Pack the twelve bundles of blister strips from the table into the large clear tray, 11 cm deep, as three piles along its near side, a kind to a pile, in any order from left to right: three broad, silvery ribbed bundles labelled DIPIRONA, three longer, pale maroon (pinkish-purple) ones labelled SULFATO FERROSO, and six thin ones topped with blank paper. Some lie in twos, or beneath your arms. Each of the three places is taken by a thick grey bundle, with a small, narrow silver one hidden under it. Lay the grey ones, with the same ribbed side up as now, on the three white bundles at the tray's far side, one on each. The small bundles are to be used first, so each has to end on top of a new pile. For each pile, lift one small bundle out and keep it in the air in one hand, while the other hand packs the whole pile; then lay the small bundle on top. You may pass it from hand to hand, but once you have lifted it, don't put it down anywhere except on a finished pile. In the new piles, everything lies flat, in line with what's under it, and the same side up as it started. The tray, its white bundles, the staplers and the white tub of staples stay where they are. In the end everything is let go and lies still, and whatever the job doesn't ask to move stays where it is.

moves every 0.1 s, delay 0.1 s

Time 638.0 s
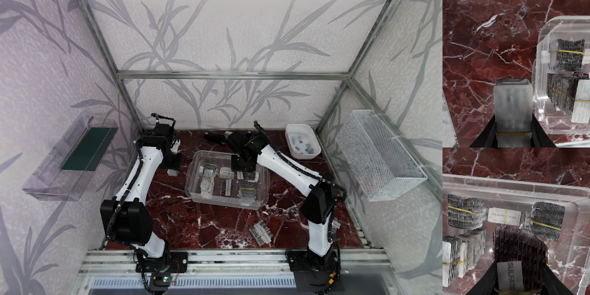C551 R520683366494594533600507497044 L450676366505595530599499486036

R482538487497511493490
R478540485497511493490
R483534489498509493490
R487535492500507494490
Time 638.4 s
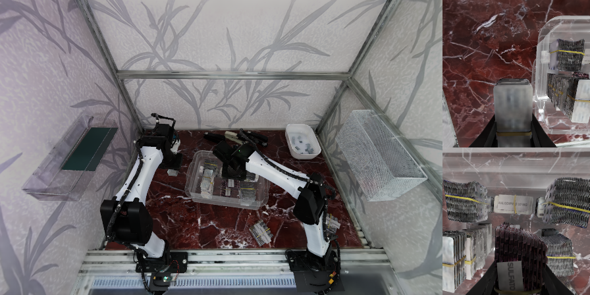C551 R512689360496595530599507490044 L450676366505595530599499486036

R493535497501505494490
R495537500501504494490
R497541501501504492490
R501542502500503491490
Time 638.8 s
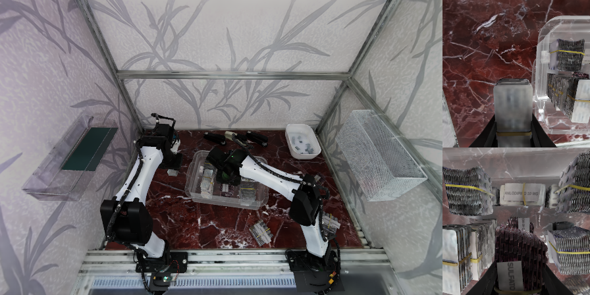C551 R507693357495595529599509486044 L450676366505595530599499486036

R504540501500501491490
R508536502500501491490
R509534503500501491490
R508532504501500492490
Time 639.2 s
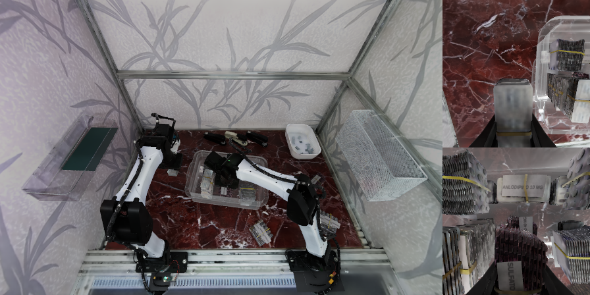C551 R506698356497596528599507485044 L450676366505595530599499486036

R508533503501500491490
R509534502500500491490
R508529503501500491490
R508527503501500491490
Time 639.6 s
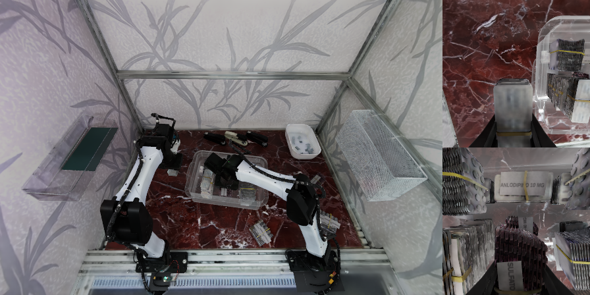C551 R506700356497596528599507485044 L450676366505595530599499486036

R509526503500500491490
R509526503500500491490
R509526502500500491490
R509526502500500491490
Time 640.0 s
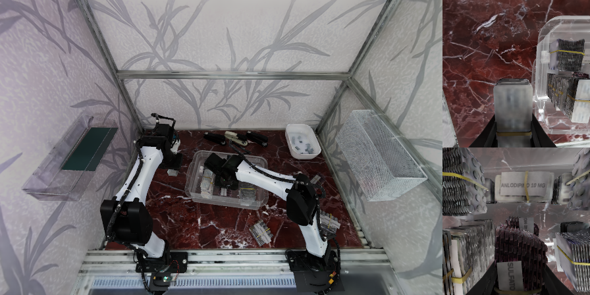C551 R506701356497596529599507485044 L450676366505595530599499486036

R509523502500500492490
R506514501500500494490
R503503502
R501500501
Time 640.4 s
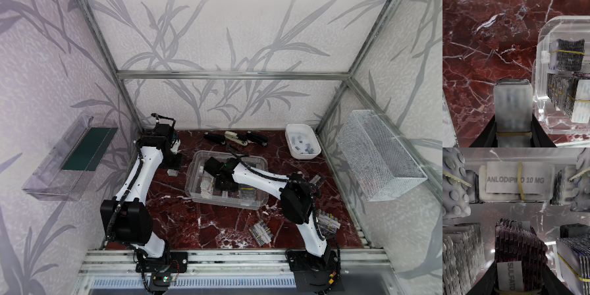C551 R508707356504596528599500485044 L450676366505595530599499486036

hold
hold
hold
hold
R500499500500500500523
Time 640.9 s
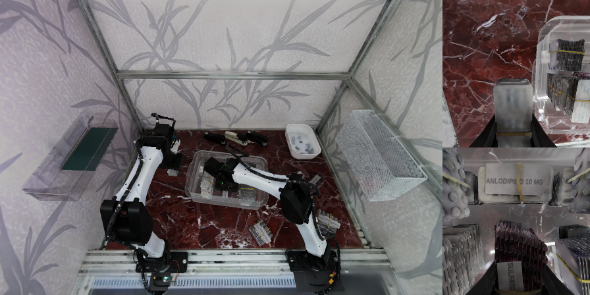C551 R508707356505596529599500485044 L450676366505595530599499486036

R500499500500500500523
R500499500500500500521
hold
hold
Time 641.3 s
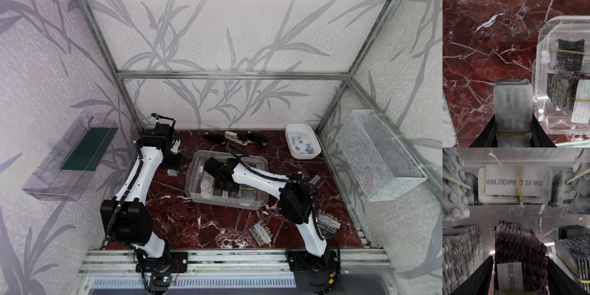C551 R508707357505596529599499485066 L450676366505595530599499486036

hold
R503485497499500500500
R505472495498500498500
R507460497
R508456498499501500500
R524465498499503500500
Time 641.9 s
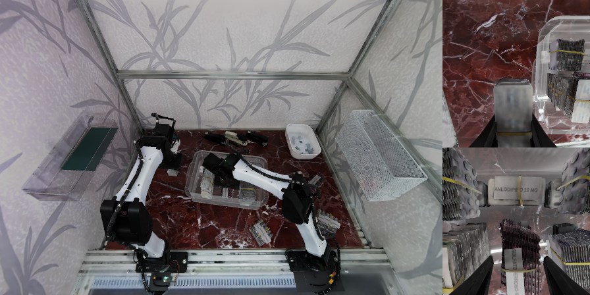C551 R508699357505596529599500485066 L450676366505595530599499486036

R537472499499506500500
R538476500499506501500
R542475503501508502500
R542478502501508503500
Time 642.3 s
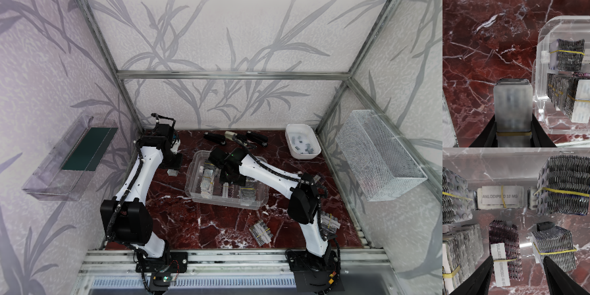C551 R516693358508596528598498480066 L450676366505595530599499486036

R546483500500508502500
R533485501501506503500
R532485502502506503500
R534487501502506503500
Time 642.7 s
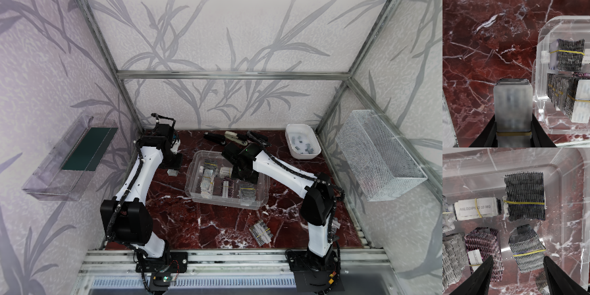C551 R528690359510596526596497472066 L450676366505595530599499486036

R542487501501508503500
R533487503502506504500
R532486503502506504506
R533489502502506504506
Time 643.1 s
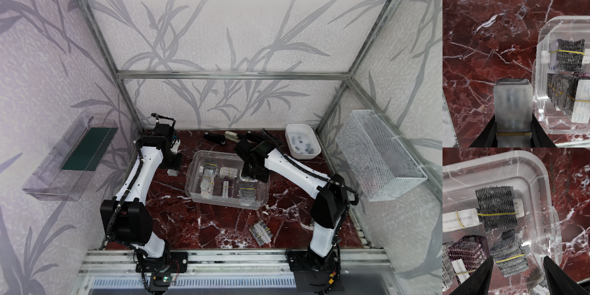C551 R540687360513596525594497465067 L450676366505595530599499486036

R541491501501507503500
R531491501502506504500
R530492501502506504505
R531494501502505504505
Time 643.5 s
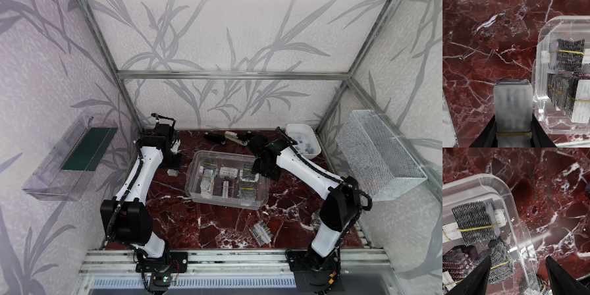C551 R552686361515596524591497458073 L450676366505595530599499486036

R539496501502507504500
R530495501502505504500
R527497502503505505500
R529501503503505505500
